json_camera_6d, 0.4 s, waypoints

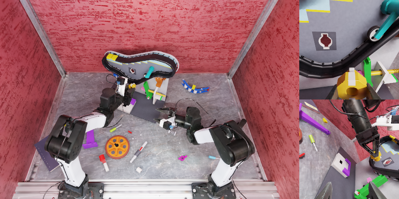R 40 77 930, -93 -25 26, 17 -94 -28, 51. L -103 -59 983, 53 -56 64, 85 38 -37, 37. Camera 962, 3 -57 -82
{"right": {"position": [0.040, 0.077, 0.930], "rotation": [-0.311, 0.221, -0.925, 0.172, -0.944, -0.283], "gripper": 0.051}, "left": {"position": [-0.103, -0.059, 0.983], "rotation": [0.036, -0.735, -0.677, 0.849, 0.379, -0.367], "gripper": 0.037}}

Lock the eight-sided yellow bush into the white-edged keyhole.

{"right": {"position": [0.040, 0.077, 0.930], "rotation": [-0.314, 0.219, -0.924, 0.167, -0.945, -0.281], "gripper": 0.051}, "left": {"position": [-0.126, -0.101, 0.992], "rotation": [0.030, -0.582, -0.812, 0.918, 0.337, -0.207], "gripper": 0.000}}
